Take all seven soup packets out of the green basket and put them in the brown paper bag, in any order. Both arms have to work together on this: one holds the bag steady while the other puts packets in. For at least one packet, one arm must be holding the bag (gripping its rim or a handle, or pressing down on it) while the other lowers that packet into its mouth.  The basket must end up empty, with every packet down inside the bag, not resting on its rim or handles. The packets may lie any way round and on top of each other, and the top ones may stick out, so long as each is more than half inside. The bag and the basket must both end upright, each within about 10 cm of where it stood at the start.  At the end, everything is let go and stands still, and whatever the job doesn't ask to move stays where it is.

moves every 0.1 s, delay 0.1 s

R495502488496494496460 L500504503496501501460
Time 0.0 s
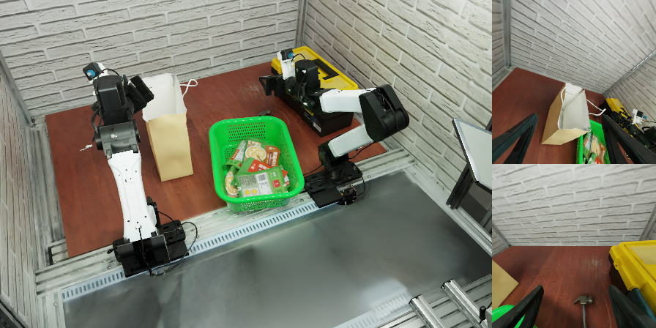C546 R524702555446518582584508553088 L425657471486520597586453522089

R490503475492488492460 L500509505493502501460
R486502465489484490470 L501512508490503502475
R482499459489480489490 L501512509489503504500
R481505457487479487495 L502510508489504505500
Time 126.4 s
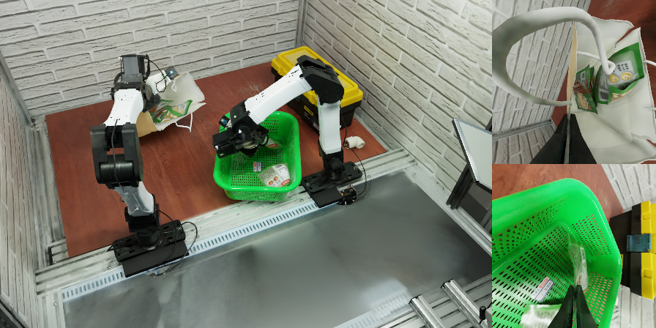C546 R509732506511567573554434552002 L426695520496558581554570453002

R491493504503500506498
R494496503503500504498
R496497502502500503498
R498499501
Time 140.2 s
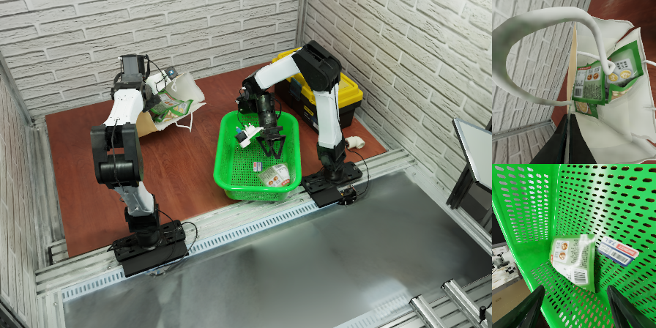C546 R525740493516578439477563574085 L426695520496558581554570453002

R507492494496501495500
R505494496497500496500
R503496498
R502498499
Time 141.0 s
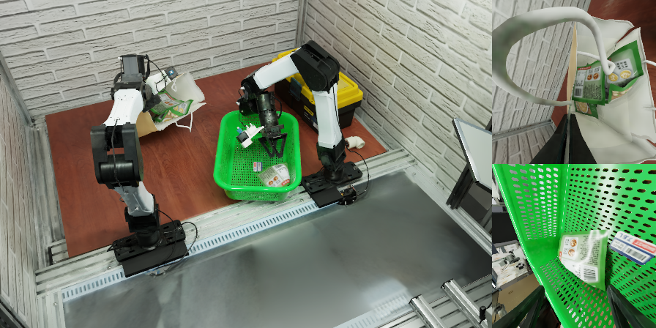C546 R526738491520574435480568571085 L426695520496558581554570453002

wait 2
R499504499
R498507498
R498508498501500501500
R497510498
R497511497
R496511497
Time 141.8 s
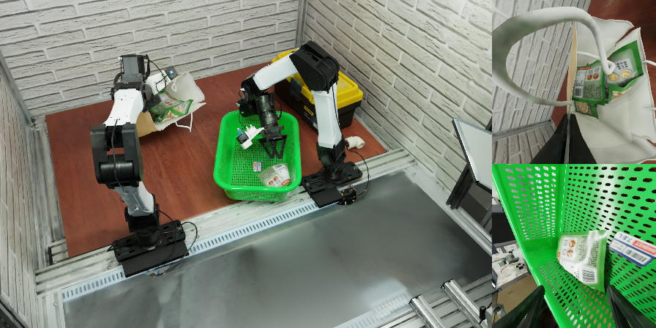C546 R526739491519574435480568571085 L426695520496558581554570453002

R496512497
R496512497
R496511497
R497512497
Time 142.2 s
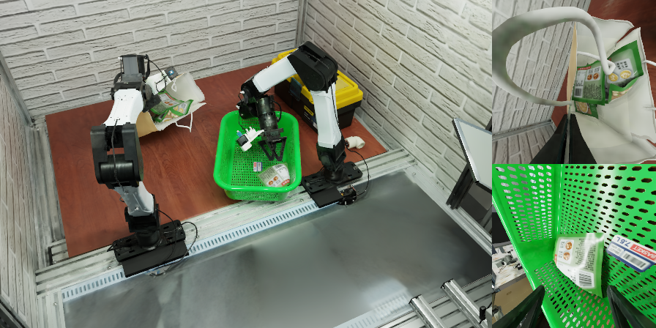C546 R526742491519574435480567571085 L426695520496558581554570453002

R497512497
R498512497
R500500500500500500500
R500500500
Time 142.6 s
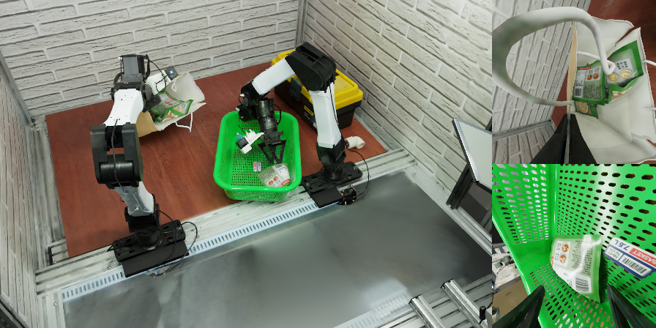C546 R526744490519574435480568571085 L426695520496558581554570453002

hold
hold
R503499487
R507498473
R508492470
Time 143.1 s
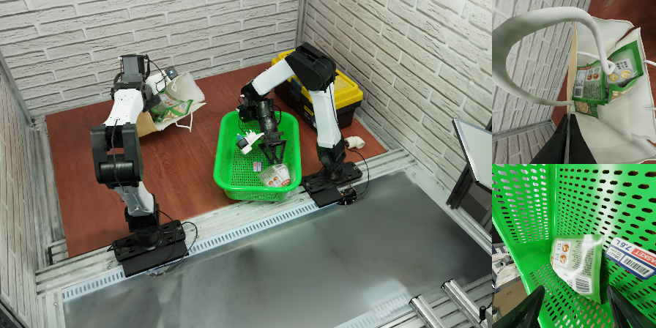C546 R527744489520573435480568570085 L426695520496558581554570453002

R504486475
R499486485502503503460
R500489487500503501460
R501490488499503499460
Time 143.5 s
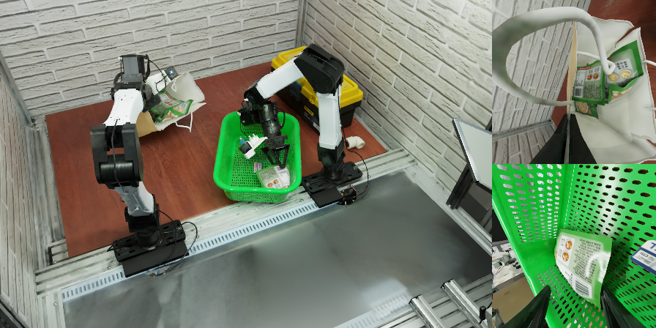C546 R529741483520575436478567571056 L426695520496558581554570453002

R502490490499502499460
R502488492500502499463
R503486492500501499483
R502490496503500500492
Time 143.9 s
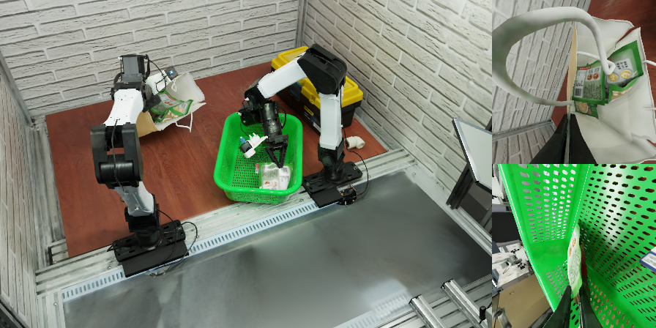C546 R529738479520572433480570569008 L426695520496558581554570453002

R500492499504501500494
R501486498505500501495
R501478496504500500495
R502457494511500503495
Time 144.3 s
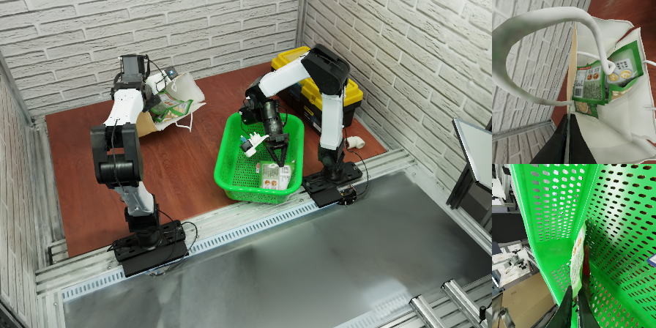C546 R529735478519572433480569569005 L426695520496558581554570453002

R503441493518500504495
R505451494516500503495
R507471497510502499495
R511493500504503493495
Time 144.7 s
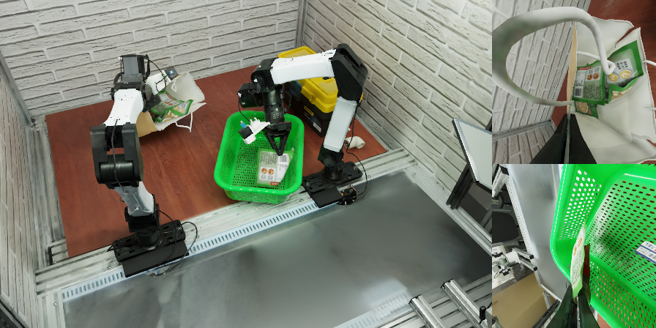C546 R527720476513582444472557577005 L426695520496558581554570453002

R508501500502502493495
R506501500502501495496
R505500500502501496496
R504500500
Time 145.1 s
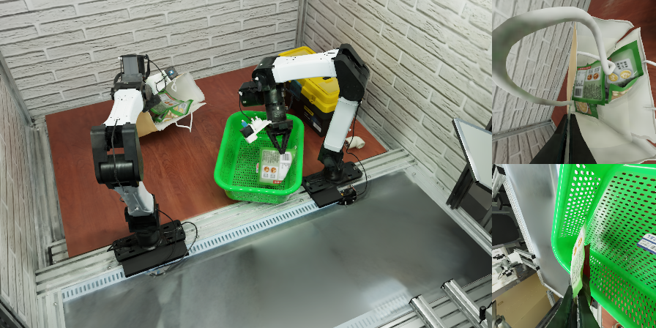C546 R529720476515582445476557579005 L426695520496558581554570453002

R503500499
R503499499
R502499499
R502499499
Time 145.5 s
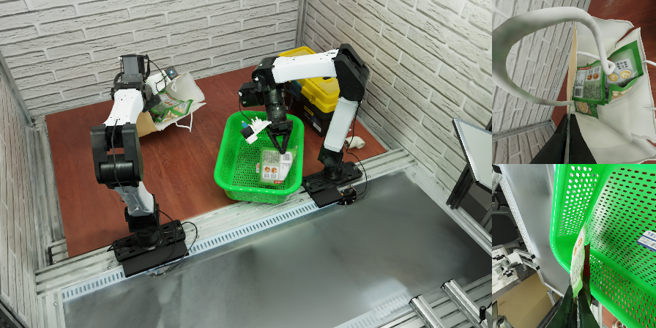C546 R529720477516583447478556580005 L426695520496558581554570453002

R502499499
R502499499
R502499499
R502499499
R502499499
R502499499
R502499499
R502499499
R502499499
R502499499
R502499499
R502499499
R502499499
R502499499
R498495501506498504496
R493491504512496508496
R488487507519495512496
R482485511522495515496
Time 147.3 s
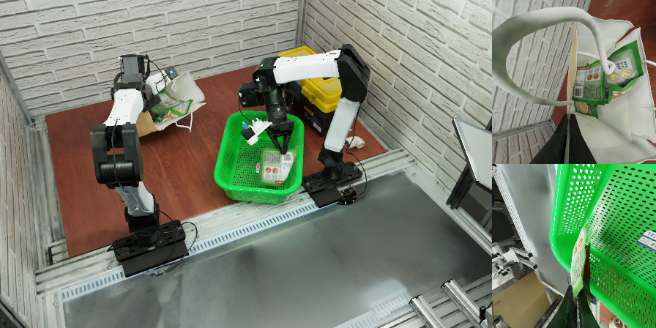C546 R530719476517586451473551581005 L426695520496558581554570453002

R478486514524496517496
R475488516525497518496
R470488518526497521496
R464487519526497524496
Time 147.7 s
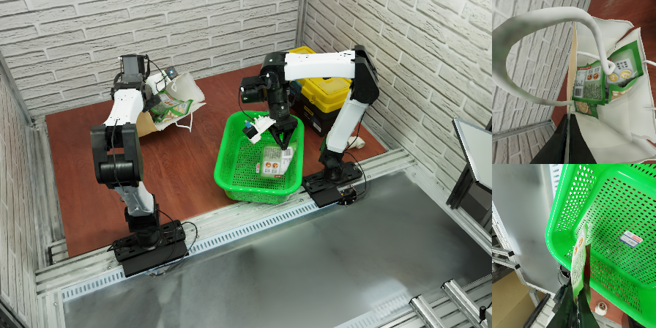C546 R530714476514595471461532586005 L426695520496558581554570453002

R458486520526498526496
R453485520526498528496
R449482520526498530496
R447479519525497532496
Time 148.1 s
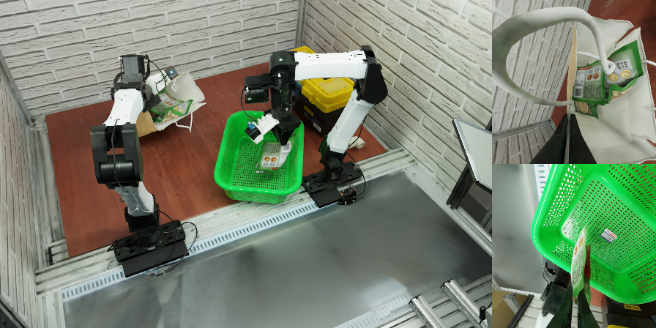C546 R529712479507600494450509586005 L426695520496558581554570453002

R441472519525497533496
R437466519524497534496
R433460520524497534496
R431458519523497534496
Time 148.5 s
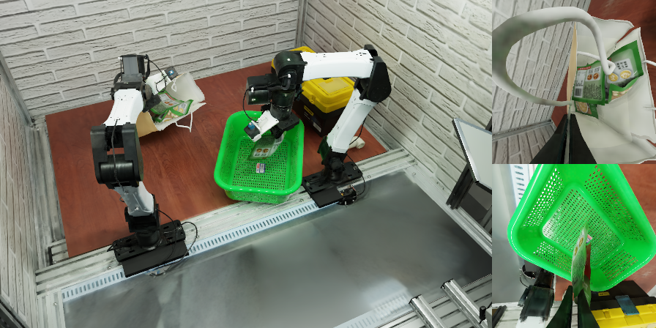C546 R523707483492598516442482580005 L426695520496558581554570453002

R430458519523497533496
R430457518523496533496
R423453521522495532496
R433459517516497529496
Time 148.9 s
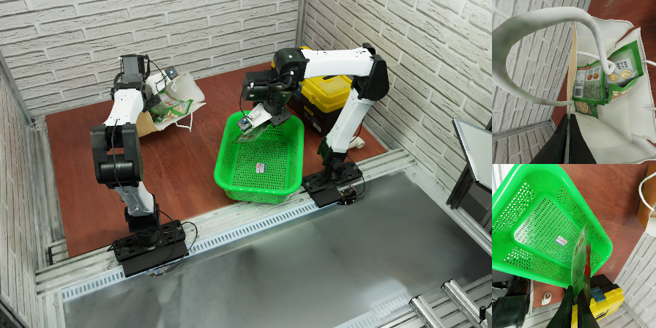C546 R513700488476591535440458568004 L426695520496558581554570453002

R427454519515497529496
R429455520514498528496
R437459517511499526496
R436459518510499526496
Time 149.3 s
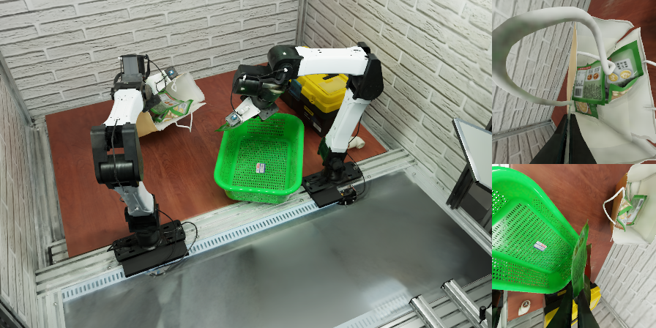C546 R502694492465583544440444557004 L426695520496558581554570453002

R436458519511499526496
R441460517508501526496
R450464512506501525496
R448472516505501524496
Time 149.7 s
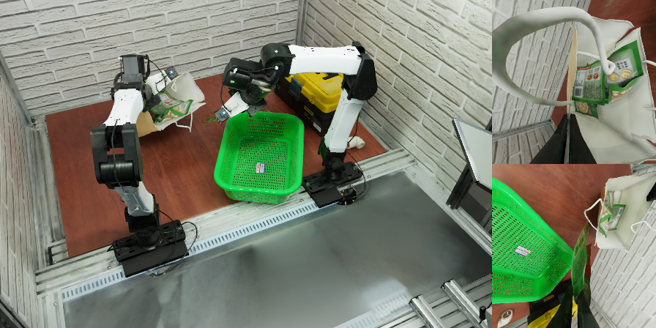C546 R494690495460577549440437550004 L426695520496558581554570453002

R440478523504502525496
R436482526504502525496
R434491525503501525496
R435496523502499525496
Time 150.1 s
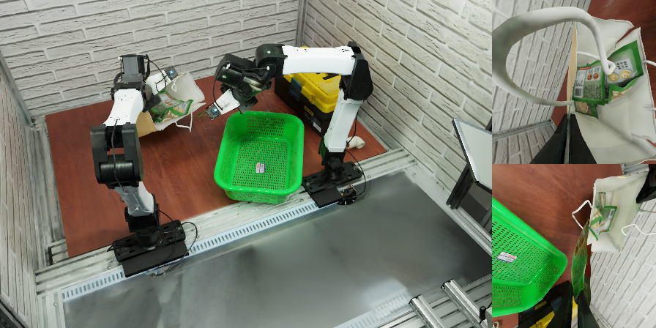C546 R486691501457574551442433547004 L426695520496558581554570453002

R435497523501499525496
R433495524501499526496
R432494525502499527496
R435491525503500527496
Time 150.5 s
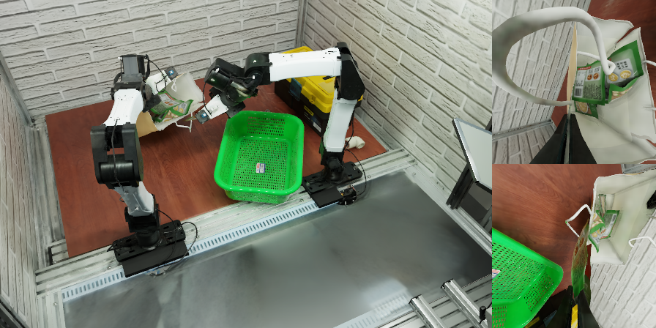C546 R477700507454573550443432547004 L426695520496558581554570453002

R436490528504500527496
R435489530505501528496
R437484528506501529496
R439479529507502530496
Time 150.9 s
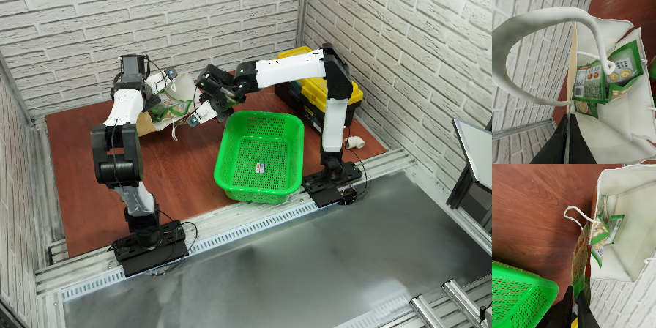C546 R468710512452573549443432546004 L425695520494558581554570453002

R443472529507503531496 L503500500
R446468529507503531496 L503501500
R449465529507504531496 L503501500
R454460526507504530496 L503501500
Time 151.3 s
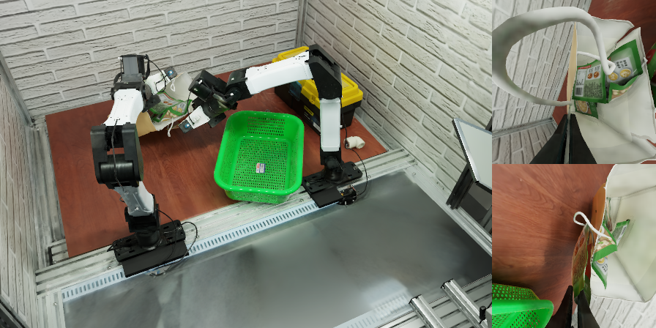C546 R462716515450571549444430544004 L424695520493558581554571454002

R457461527508505529496 L507501500500503498499
R458462527508506528496 L509501500500505497499
R457463528508506529496 L510501500500505497499
R458464530507506528496 L512501500500505496499
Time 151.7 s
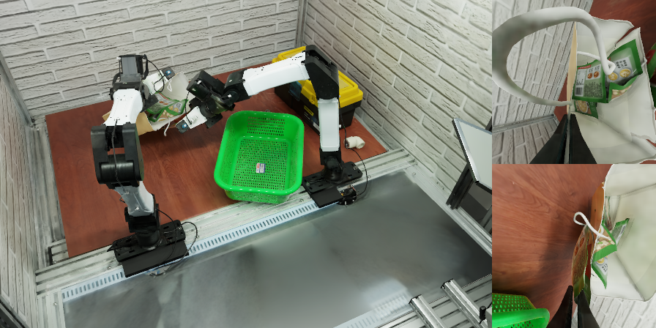C546 R459717516447570549445428543004 L422695520489558581554572456002

R459464531507506528496 L514501500500506496499
R459464531508506528496 L516500500500506495499
R460463531508507528496 L516500500500507495499
R462462530508507527496 L517500500500507494499
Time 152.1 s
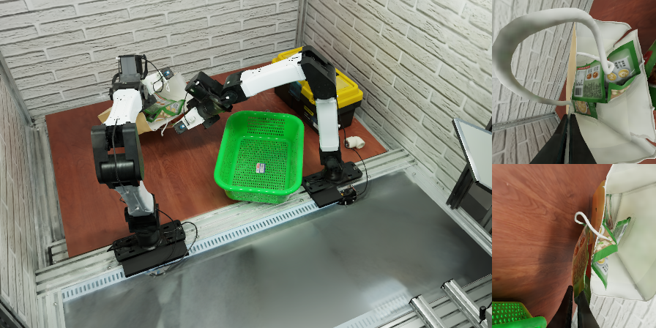C546 R457718517446569548445427542004 L421695520487558580553573456002

R464461529507507527496 L519500500500507494499
R466459529507507527496 L520500500500508494499
R467459528507508527496 L520499500500508493499
R467459528507508527496 L521499500500508493499
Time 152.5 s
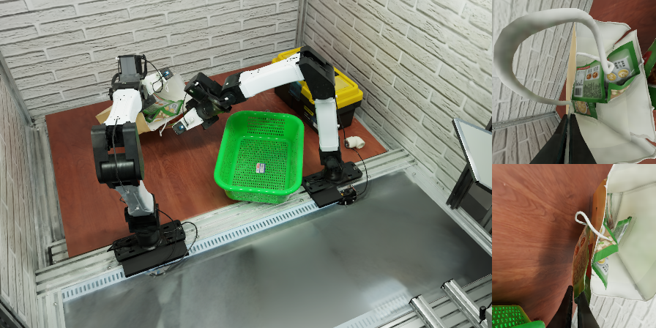C546 R456719517445568548446427542004 L420695520486558580553573456002

R467459528507508527496 L521500500500508493499
R467459528507508526496 L521499500500508493499
R467459528507508527496 L521499500500508493499
R478453520507508527496 L521499500500508493499
R489447511507508527496 L521499500500508493499
R491446509507508526496 L521499500500508493499
R496441505507508525496 L519500500500507494499
R496438500506507526496 L512500499500505496499
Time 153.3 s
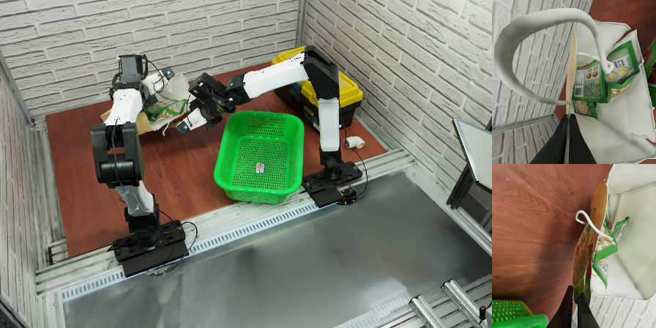C546 R459718517446568550446426541004 L423695520491558581554571455002

R498434494505506527496 L508500498500503497499
R500431491504506527496 L502501498
R502424486503506528496 L496502498
R492429491503505529496 L491502499499496503499
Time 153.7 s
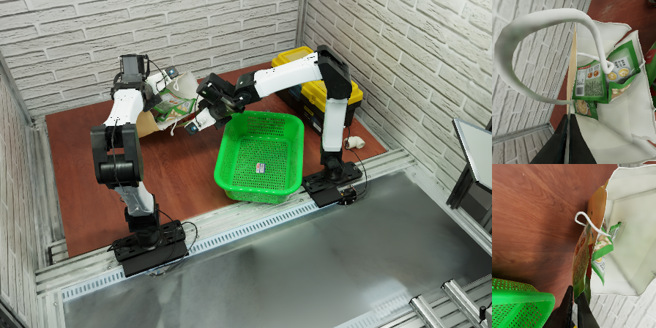C546 R468713513448567553445426539004 L428694520500558582555569452002

R494427488502505529496 L491502499499496503499
R494423486501504530496 L491502500499496503499
R489428489500504530496 L491502500499496503499
R491423487499504530496 L491502500499496503499
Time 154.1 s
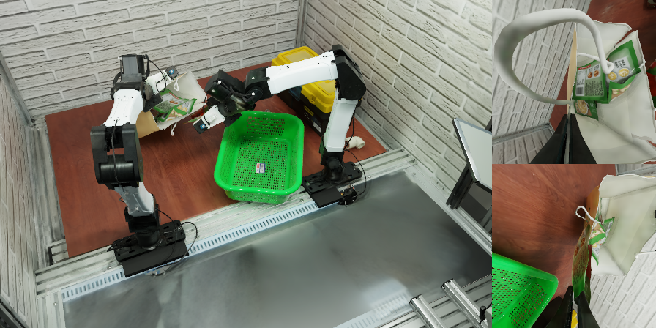C546 R475705508447565555446425537004 L428694520500558582555568452002

R492419495499508529496 L492502500499497503499
R496415499500512527496 L492502500499497503499
R492426504500511526496 L493502500499497503499
R493425507500513526496 L494502500499497503499
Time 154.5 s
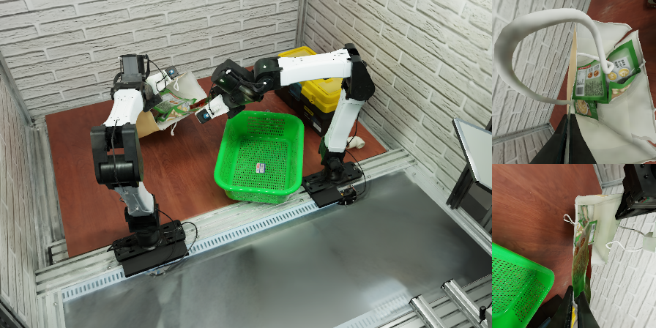C546 R477691503442561555453421538004 L428694520500558582555569452002

R495425509499514525496 L494502500499497502499
R492433508499512524496 L494502500499497502499
R487448507500510523496 L495502500
R486469507500507519496 L497501500
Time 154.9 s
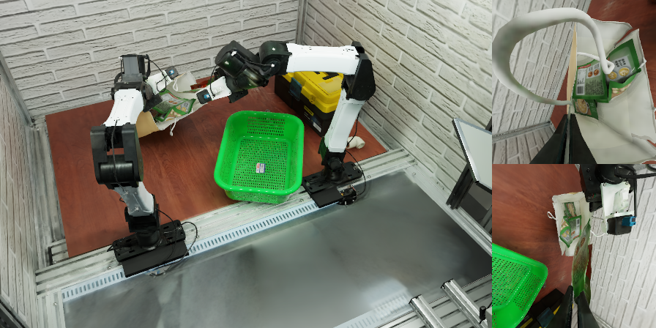C546 R479677503442557559461418541004 L427694520497558581554569453002

R484474505500506518496
R481473505500505519496
R481472505500505520496
R480472504500505520496
